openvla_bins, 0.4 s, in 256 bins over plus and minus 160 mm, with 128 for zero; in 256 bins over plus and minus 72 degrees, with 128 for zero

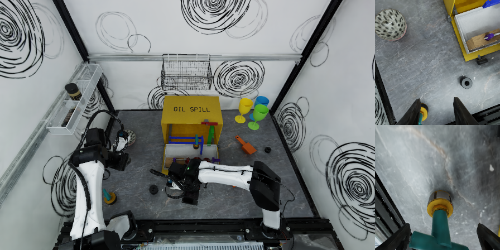R 21 324 811, 0 64 77, 19 -75 63, 88. L -276 151 741, 14 23 96, 95 26 -20, 42. Camera 901, 1 -64 -77

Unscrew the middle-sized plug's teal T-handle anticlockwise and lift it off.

128 128 128 127 177 186 250 128 128 128 128 128 128 118
